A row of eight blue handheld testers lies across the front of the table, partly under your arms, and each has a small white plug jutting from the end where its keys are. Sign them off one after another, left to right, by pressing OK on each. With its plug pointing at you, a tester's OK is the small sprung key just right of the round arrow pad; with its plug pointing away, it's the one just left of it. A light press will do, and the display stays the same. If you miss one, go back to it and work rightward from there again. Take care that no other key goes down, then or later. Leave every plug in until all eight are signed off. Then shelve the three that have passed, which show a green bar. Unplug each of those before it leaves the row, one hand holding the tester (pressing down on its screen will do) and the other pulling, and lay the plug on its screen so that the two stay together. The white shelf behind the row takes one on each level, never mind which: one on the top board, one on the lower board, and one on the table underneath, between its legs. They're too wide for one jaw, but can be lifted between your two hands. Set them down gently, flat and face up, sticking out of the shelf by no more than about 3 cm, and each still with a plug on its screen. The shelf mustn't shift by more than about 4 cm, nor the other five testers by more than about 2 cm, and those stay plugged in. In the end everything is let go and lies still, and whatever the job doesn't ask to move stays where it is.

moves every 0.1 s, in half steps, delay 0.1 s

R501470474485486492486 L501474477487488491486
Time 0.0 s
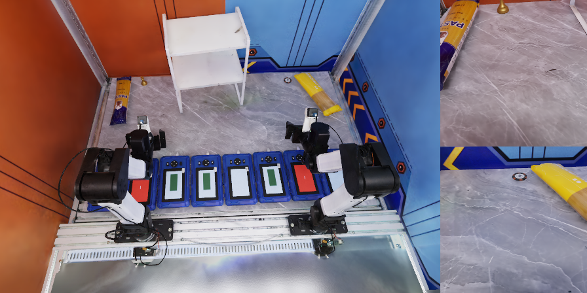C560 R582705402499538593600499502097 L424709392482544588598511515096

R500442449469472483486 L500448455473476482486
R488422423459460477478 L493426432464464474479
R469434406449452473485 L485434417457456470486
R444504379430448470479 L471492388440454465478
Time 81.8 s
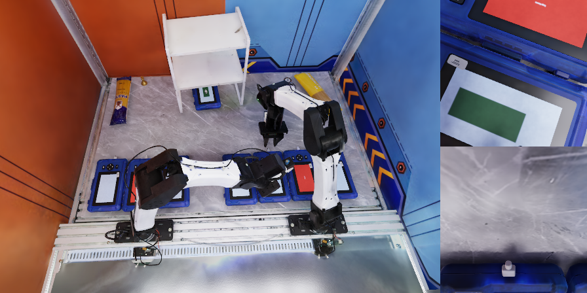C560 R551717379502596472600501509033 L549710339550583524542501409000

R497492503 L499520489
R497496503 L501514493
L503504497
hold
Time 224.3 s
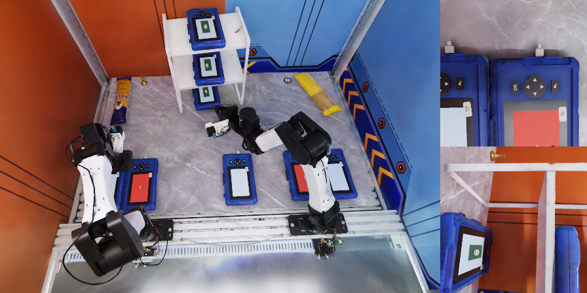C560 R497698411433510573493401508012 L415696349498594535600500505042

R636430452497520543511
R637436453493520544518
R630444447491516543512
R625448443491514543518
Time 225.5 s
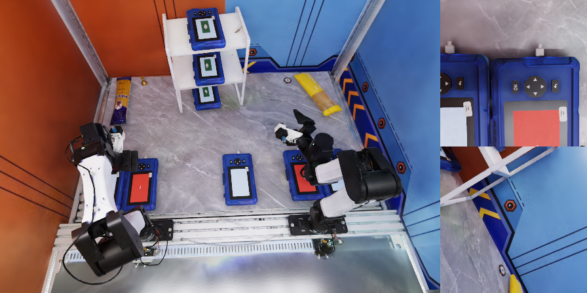C560 R569686393468501595547413517079 L415696349498594535600501505079

R508512461486486519500
R469518475488480511500
R472518478491484508500
R478512480493488505500
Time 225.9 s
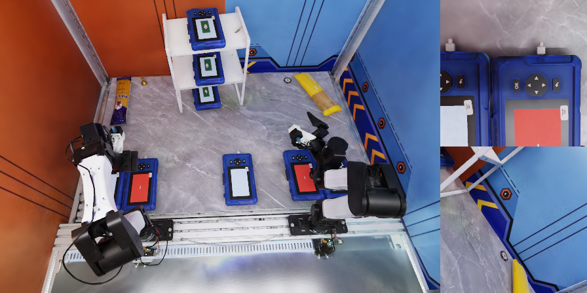C560 R573686390467503594552417521079 L414696349498594534600501505079

R482508481496490504500 L500496503
R485506484497492503500 L500496503
R488502489
R494498495
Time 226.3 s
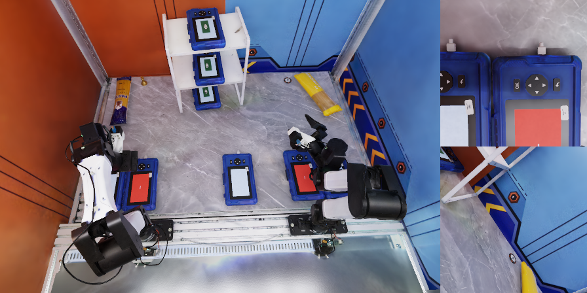C560 R571688388463505593553419525079 L414696349497594534600501505079

R497498497
hold
hold
hold
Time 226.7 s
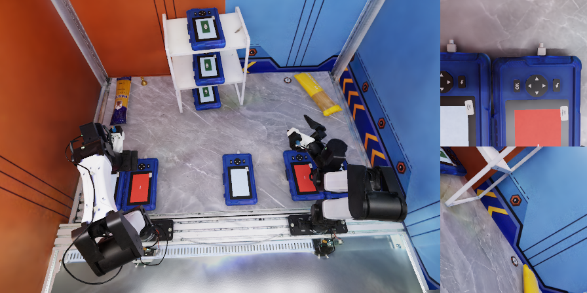C560 R570687388462504592553419526079 L414696349497594535600501505079

hold
hold
hold
hold
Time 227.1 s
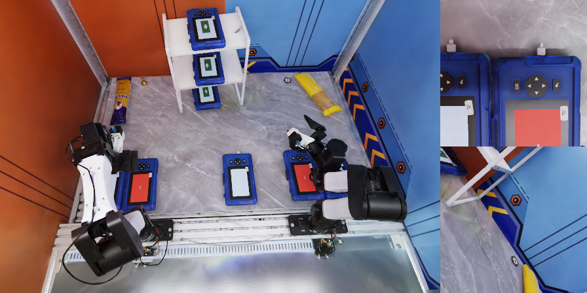C560 R570687388462504592553419526079 L414696349497594535600501505079

hold
hold
hold
hold
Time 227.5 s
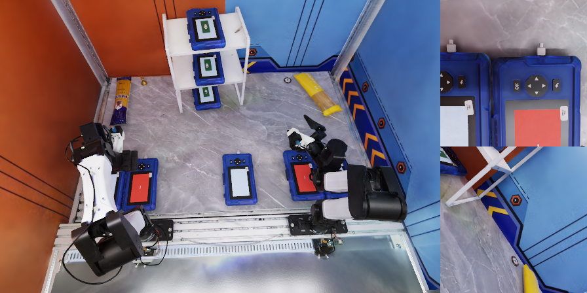C560 R570687388462504592553419526079 L414696349497594535600501505079

hold
hold
hold
hold
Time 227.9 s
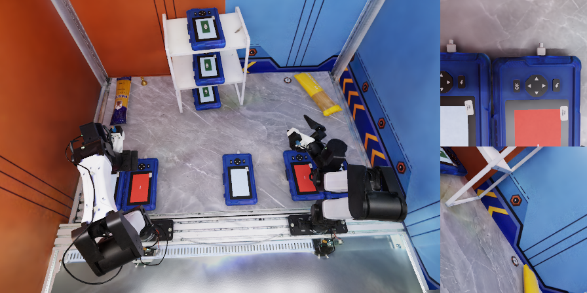C560 R570687388462504592553419526079 L414696349497594535600501505079

done
